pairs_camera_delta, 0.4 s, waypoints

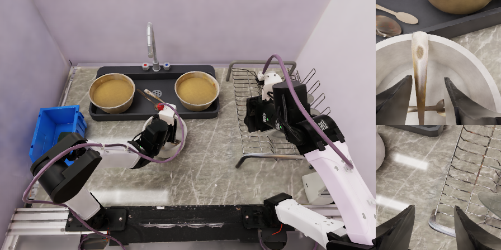R 206 -25 700, -24 -29 92, 96 -23 18, 50. L -75 1 900, 25 -56 79, 96 25 -13, 39. Camera 860, 2 -51 -86

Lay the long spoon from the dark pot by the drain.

R: position x=+0 y=+0 z=+0 rotation rx=+0.0 ry=-0.1 rz=+0.0 grip=+1 | L: position x=-3 y=+2 z=+16 rotation rx=-0.6 ry=-1.0 rz=-0.4 grip=+1
